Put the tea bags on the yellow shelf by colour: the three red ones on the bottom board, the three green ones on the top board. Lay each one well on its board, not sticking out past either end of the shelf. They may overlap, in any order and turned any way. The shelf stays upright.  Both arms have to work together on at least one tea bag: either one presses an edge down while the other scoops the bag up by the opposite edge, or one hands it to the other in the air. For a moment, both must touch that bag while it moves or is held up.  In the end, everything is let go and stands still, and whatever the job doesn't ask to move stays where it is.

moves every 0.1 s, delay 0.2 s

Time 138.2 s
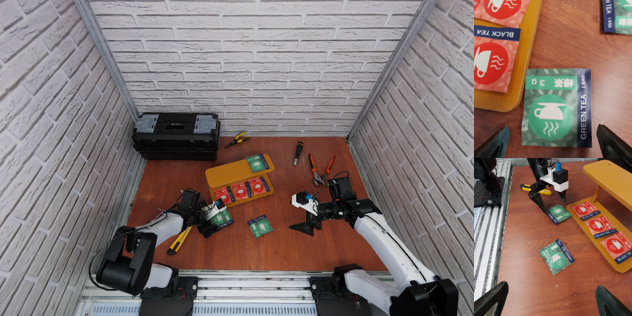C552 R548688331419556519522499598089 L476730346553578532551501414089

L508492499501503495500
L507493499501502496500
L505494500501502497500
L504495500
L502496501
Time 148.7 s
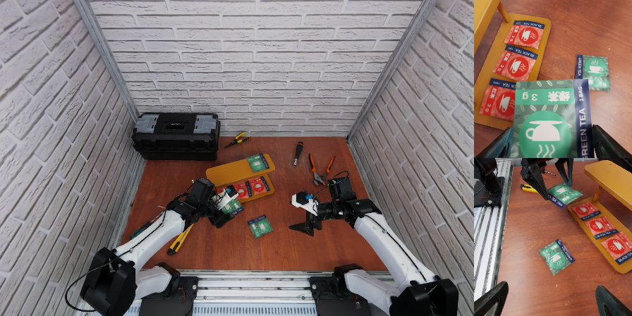C552 R548688331419556519522499598089 L493698348555572542560500420077

L500473527494462504500
L498481532495462504500
L496488539497463504500
L495491542499464504500
L494494545501464503500
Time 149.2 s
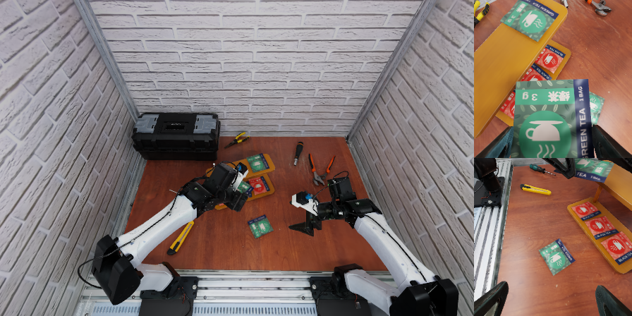C552 R548688331419556519522499598089 L499683357537575554585496447077

L493496545501465503500
L492498544502465503500
L492499544503466503500
L490501541503466503500
L489503537503468503500
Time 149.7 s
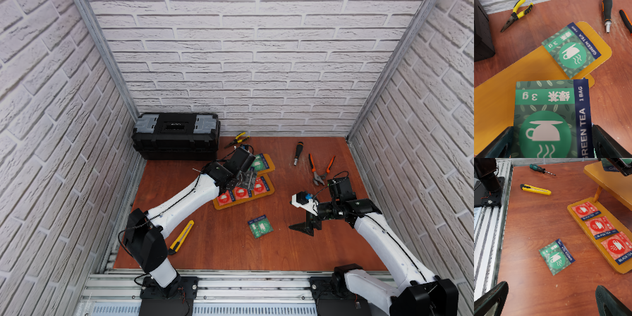C552 R548688331419556519522499598089 L501682375514576563598497482077

L486503526503474504500
L484507519502479504500
L483510514502483505500
L486511514502485504500
L487511513503487505500
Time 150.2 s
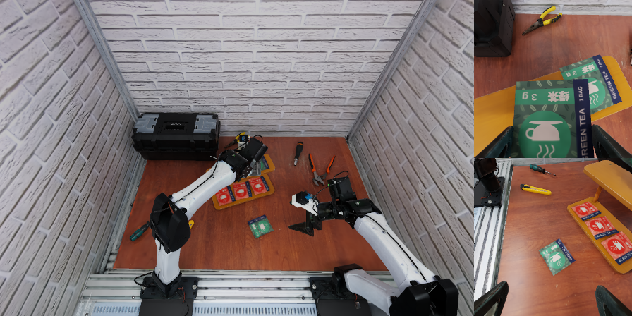C552 R548688331419556519522499598089 L501684385499576565600496507077

L487509512503489505500
L486504510503491504500
L487503509503493504500
L487504509503493504500
L487506509503494504500
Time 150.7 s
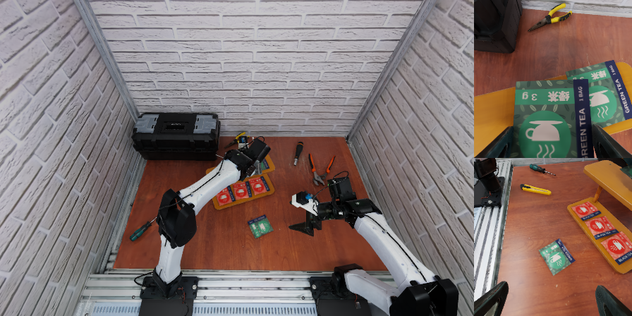C552 R548688331419556519522499598089 L501688387494576564599497514077

L487509510503494504500
L487507509504494504500
L487508508503494505500
L487508506502495505500
L487507506502495505500
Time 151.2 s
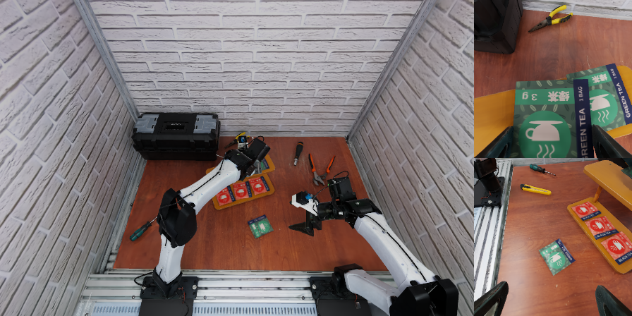C552 R548688331419556519522499598089 L501689388493576565599496515077

L487506506502495505500
L487506506502495505500
L488506505502495504500
L492504503502497503500
L496502501
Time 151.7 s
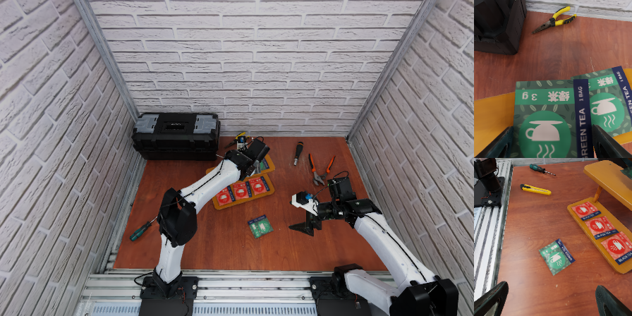C552 R547688331419556519522499598089 L499690389490575565598499517077

hold
L500498500
L501498500
L501498499
L500498499
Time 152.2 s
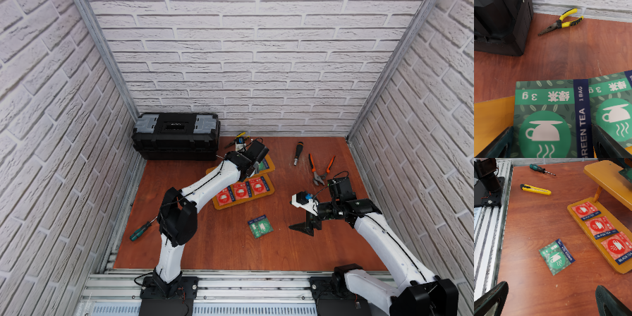C552 R547688331419556519522499598089 L498691390487574566598500519077

L500498499
L500498499
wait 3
L502501499
L504503499
L505504499
L505506499
L504508499
L503509500
L504507500
L505504501
L504503500
